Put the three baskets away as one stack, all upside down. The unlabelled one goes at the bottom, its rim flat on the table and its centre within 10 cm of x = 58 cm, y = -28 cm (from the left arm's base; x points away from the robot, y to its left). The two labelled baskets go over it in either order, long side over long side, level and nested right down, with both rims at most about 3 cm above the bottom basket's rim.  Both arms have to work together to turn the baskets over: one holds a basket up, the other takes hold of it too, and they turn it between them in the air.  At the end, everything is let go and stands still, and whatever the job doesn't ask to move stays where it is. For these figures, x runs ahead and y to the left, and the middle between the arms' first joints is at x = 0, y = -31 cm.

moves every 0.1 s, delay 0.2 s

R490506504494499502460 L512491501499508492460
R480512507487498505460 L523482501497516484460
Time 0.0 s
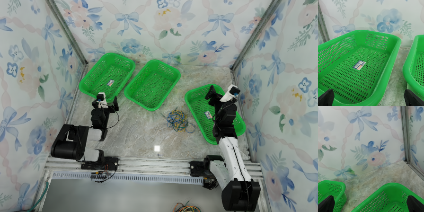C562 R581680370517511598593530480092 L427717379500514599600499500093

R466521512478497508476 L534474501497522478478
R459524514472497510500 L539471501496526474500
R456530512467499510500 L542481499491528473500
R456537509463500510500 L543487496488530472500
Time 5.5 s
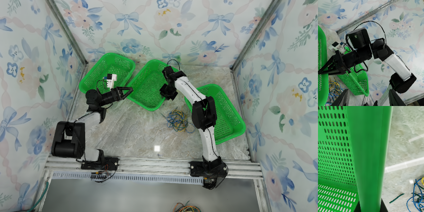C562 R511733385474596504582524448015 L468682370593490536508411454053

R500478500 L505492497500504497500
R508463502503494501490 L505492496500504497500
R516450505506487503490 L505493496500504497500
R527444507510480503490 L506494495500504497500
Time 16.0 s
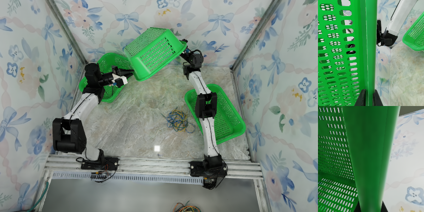C562 R512651430421448531559445559014 L471667386594499534520584449011

R500495499500500503490 L502500498
R500495499 L502501499
R500495499 L502501499
R500496499 L502501499
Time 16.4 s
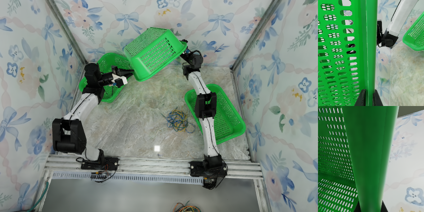C562 R512651430422446531560446559014 L471667386594499534520584449011

R500496499 L502502499
R500497499 L501502499
R500497499 L501502499
R500497499 L501503499
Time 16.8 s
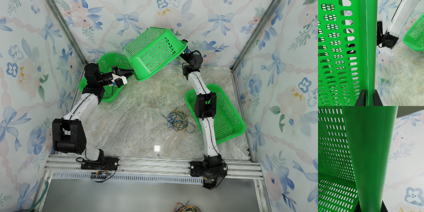C562 R512651430422446532561447559014 L471667386594498534520584449011

R500498499 L501503499
L501503499
L501503499
L501503499
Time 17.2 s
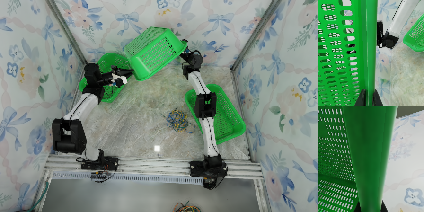C562 R512650430422445532561447559014 L471666386594498534520584449011

R500499499500500500528 L501503499
R500499499500500500528 L501503499
R501500500500500500523 L501503500
R511503509499503498500 L498501502503498501490
R514505511499504497500 L498501502503498501490
R513505510499504497500 L498501502504498501491
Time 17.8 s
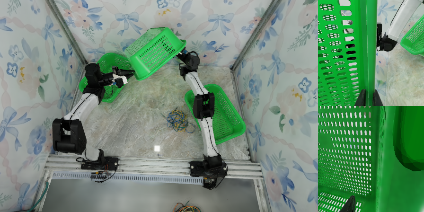C562 R508649427423443528560449561039 L472667385595499532520581445011

R517507507500503497500 L498500502503498501491
R518511504499502498500 L498499502504498501491
R526515500 L498496503504498501491
R532516494 L497493503504498500491
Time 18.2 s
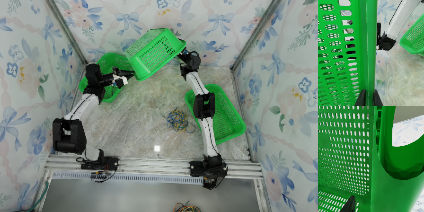C562 R510651429422445530560448561039 L472669384595500532519581444011

R537512488 L492494506504493501491
R539509484504501501500 L488495507505489502491
R551513497500501496512 L491502510505482505491
R563518510494501491512 L495507511505477507491
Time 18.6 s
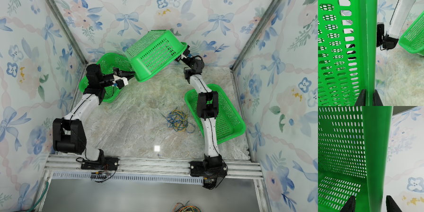C562 R518659428422447533560449562039 L472670385594500534519582446011

R577522518488502488508 L506513513505473510491
R584527521483503487500 L517518514504473512490
R583526513478505488500 L524525515503472514490
R579524504474506489500 L525529517503471516491
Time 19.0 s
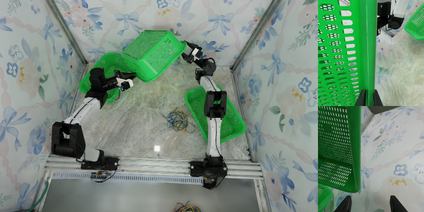C562 R541665431419456539558447562050 L475676387586508551521585451011

R569515482472511491500 L523531517503470517490
R562505464473516492500 L522532518503469517491
R539506447476522490500 L520534518503469517491
R519510441480525487500 L517535518503468516491
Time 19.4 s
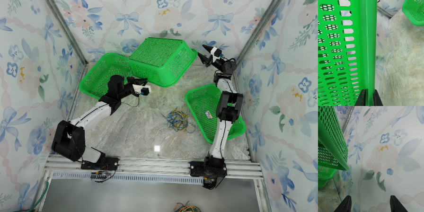C562 R566672428423478559563464569050 L490688386572522566515588455011

R505527447478526483500 L513529520505467515491
R499545457475526480500 L512519523507467514491
R498556468470524478500 L511507531510467512491
R499563471466523477500 L511498537513467510491
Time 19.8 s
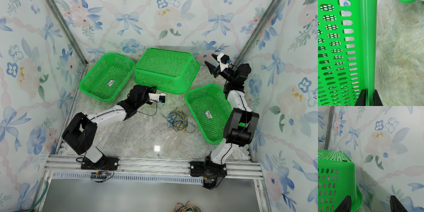C562 R568667406437498578573466559050 L500708385549539578502589455011

R500559471462520477500 L508494542513470508491
R501554468460519477500 L505496542512472508491
R499546463460518479500 L501496540510476507491
R496540457460517481500 L499495536509480506491
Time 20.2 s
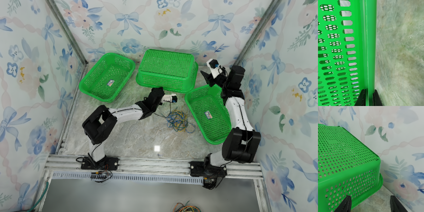C562 R564679398455534583578469555050 L508715394524538589497592462011

R495544451464517485500 L497492528508485504491
R495548450467517487500 L496490522507488502491
R500546458475516491500 L495488515506491500491
R503540467481513493500 L495485511505492498491
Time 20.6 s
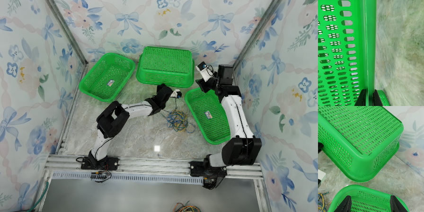C562 R557687386472566570580476555050 L510718402510535593493594465011

R508530480488510496500 L495484509505493497491
R507518491494507498500 L495484508505494496491
R505510497497505499500 L496485508505494496491
R503506498 L496486508505495496491
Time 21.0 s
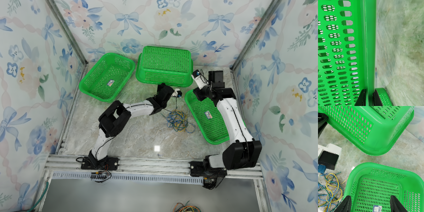C562 R557695378482577561584479551050 L510718403508535593492594466010

R501505498 L497487507505495496491
R500505499 L498490505504496496491
R500504499 L499494504503498496491
R500503500 L500496503502499497491
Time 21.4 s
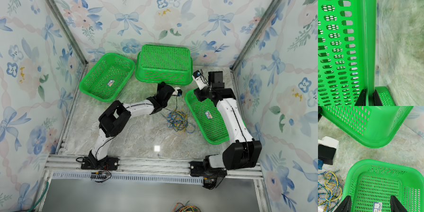C562 R558696377484578561585479549050 L509715404505532595494595468010

L500498501
hold
hold
hold
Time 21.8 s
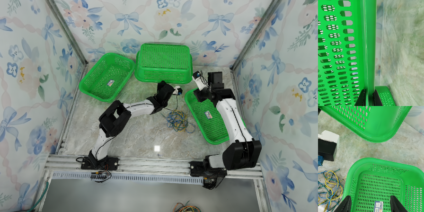C562 R558697377484579560585480549050 L509714404505530595496595470010

hold
L500502499
L500502499
L500502499
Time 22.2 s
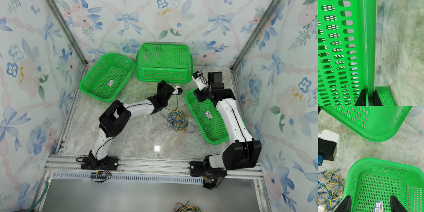C562 R558697377484578560585480549050 L509714404505530595497595470010

L500502499
L500502499
L500502500
L500515501495501500491
L499527501492501500491
L500545501491501500491
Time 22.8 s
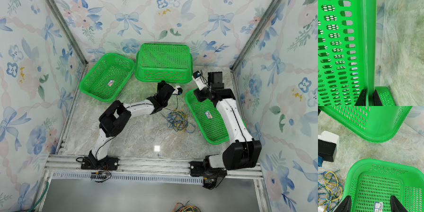C562 R558697377484578560585480548050 L509714404505530595497595470010

L499558501490501501491
L498562501491501502491
L497559501492500501491
L498549500495500499491
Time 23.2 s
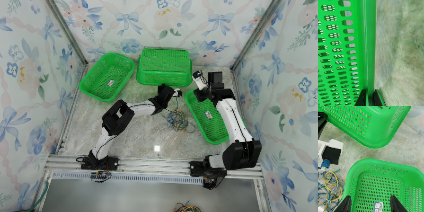C562 R558697377484578560585480548050 L510728404506538592496593462010

L498540501497500498491
L498529502
L498522503
L498513502
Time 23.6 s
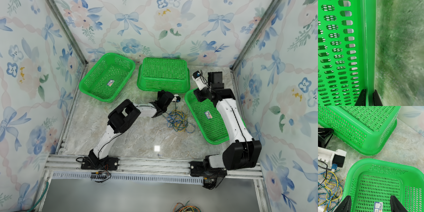C562 R558697377484578560585480548050 L510743404506543590494590457010

L497507502
L497503501
L497503501
L496504501
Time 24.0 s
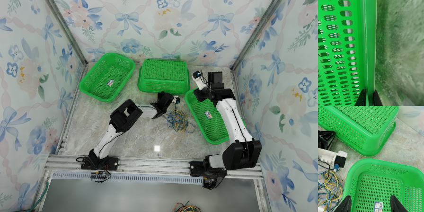C562 R558697377484578560585480548050 L510745404506542590496591458010

L496505500
L496505500
L497504500
L499503500
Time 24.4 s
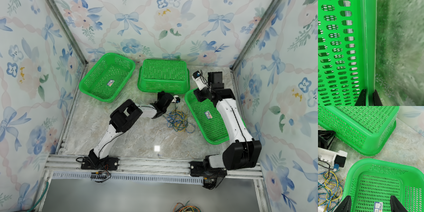C562 R558697377484578560585480548050 L510745404506542590496591458010

hold
hold
hold
hold
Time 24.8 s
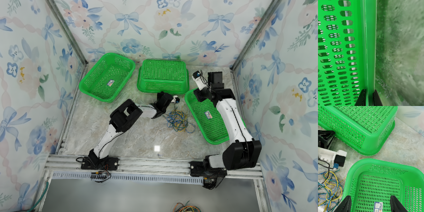C562 R558697377484578560585480548050 L509746404506543590496591458010

R500504498498501498500 L500499500500500500515
R500508496496502497500 L500499500500500500515
R498514494492504494500 L500500496500500500513
R496520492488506493500 L499502491
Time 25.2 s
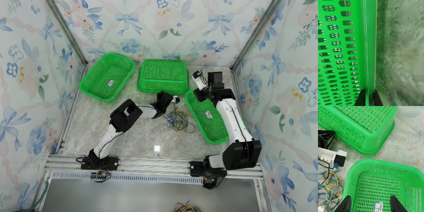C562 R558697377485578560585479548050 L509746405506542591497591459024

R496525491485508491500 L499502480
R498526491484510491500 L498500471
R503524490485511490500 L500484468
R506523488485511489500 L504467467
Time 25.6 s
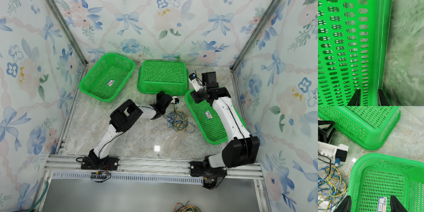C562 R555703375491585552585480548050 L507749402505542591497591458024

R509522486485511489500 L498460477495502491528
R510522485485511489500 L489461486489502481528
R509521486485511489500 L487470487484504474515
R506519488485511489500 L488481486481505471500
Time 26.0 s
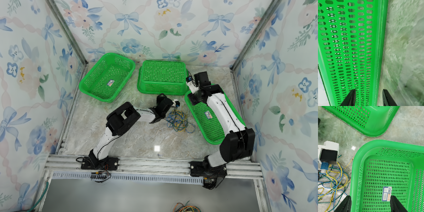C562 R555709371502592540587479544050 L509738394511542590505590458051

R496517492485511488500 L497491478479506469500
R488516494485511488500 L507496471478508468500
R484514495487510489500 L513497469480508470500
R485512494489509490500 L515494469482507472500
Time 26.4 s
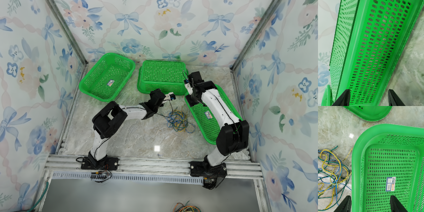C562 R552715371512595527589478540050 L505730393526548584532578446051

R491509493491508491500 L511494475485505478500
R495506494493507492500 L509494480488504483500
R501504494495505493500 L505496486492503490500
R504503494496504494500 L502497490494503495500
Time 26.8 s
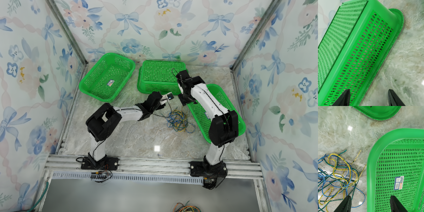C562 R546717371517596520590476536050 L509729387542550576546560435051

R506503495496503494500 L500497492496503498500
R505503496496502495500 L499496493497502499500
R505503497496501495500 L498496494498502500500
R504503497497501495500 L498496494
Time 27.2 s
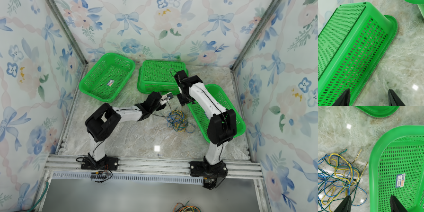C562 R546717371519596519591475534050 L510729386544551574549555432051

R504503497497501496500 L498497494
R503502497498501497500 L497501495
R502500498 L497505496497501502500
L497507498498501502500
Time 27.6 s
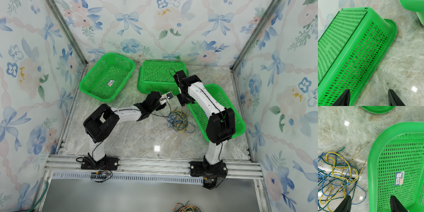C562 R546718370522596516590473534050 L510726385546550573549555432051

L498505499
L500502500
hold
hold
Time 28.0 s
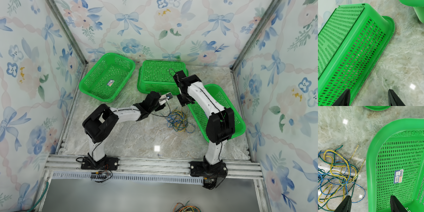C562 R547718370523596516590473534050 L509728384546552572548554430051

hold
R503512502
R507524503
R510536505
R511540507
R509532511
R507526512502499502500
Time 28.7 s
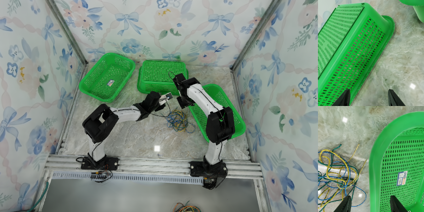C562 R548726369524596514590472535050 L509728384546552572547554430051

R504516509502499502500
R503510506
R503507503
R503506501
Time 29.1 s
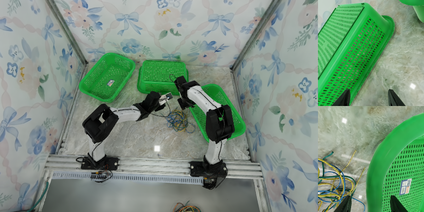C562 R549731371524596516590472534050 L509728384546552572547554430051

R504506500
R504505499
R502503500
R500502500
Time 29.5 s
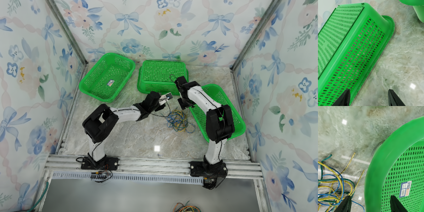C562 R550732372524596516590472534050 L509728384546552572547554430051

hold
hold
hold
hold
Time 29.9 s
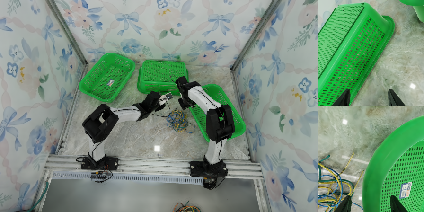C562 R550733372523596516590473535050 L509728384546552572547554430051

hold
R500500499500500499460 L494499496497500494500
R500500499500500499460 L487498492494501488500
R500500499500500499466 L485494483490501478500
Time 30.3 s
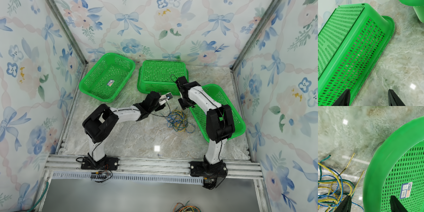C562 R550733372522596516590473535035 L509728384546552572547554430051

R500500499500500499486 L484487477487502471500
R500500499500500500486 L497473475487503464500
R500500499500500500486 L509464475487504461500
R500489499 L519461475486504460500
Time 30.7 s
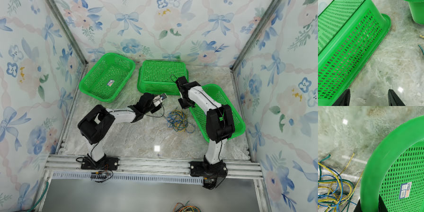C562 R550733372523596516590473535015 L503728379556550566556535425051

R500478499 L522462474485504460500
R503463508501502500490 L523461475483504460500
R506448518501503500490 L523460475483504461500
R503436525504501503490 L524457475482504461500
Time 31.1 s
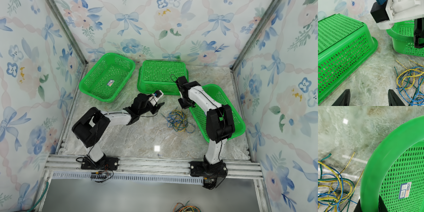C562 R550730372522596515590474535015 L508720374573536559562502422051

R501433524505499505490 L524454473482505461500
R489435513506493508490 L521454474482505461500
R477437508508488509490 L516454475482505461500
R466441501509485510490 L512455475482505461500
